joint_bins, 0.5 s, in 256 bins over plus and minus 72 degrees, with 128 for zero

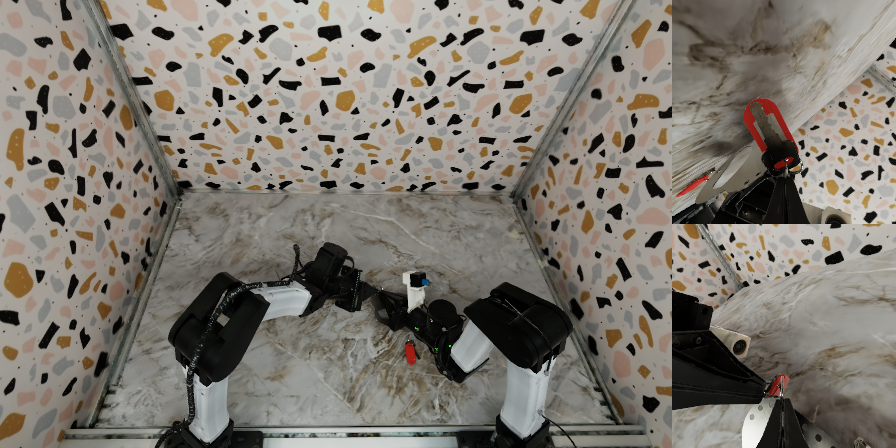R joints 31 113 20 80 -9 24, 331 -70 57, 74 64 -22, 52 -74 -43, 2. L joints -37 109 58 12 29 -110, 337 -41 73, 26 -79 -55, 76 -18 62, 2. Camera -115 75 875, 64 -2 -77, -1 -100 2

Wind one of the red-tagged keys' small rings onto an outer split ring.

129 130 127 131 130 128 0 128 129 129 127 129 128 0
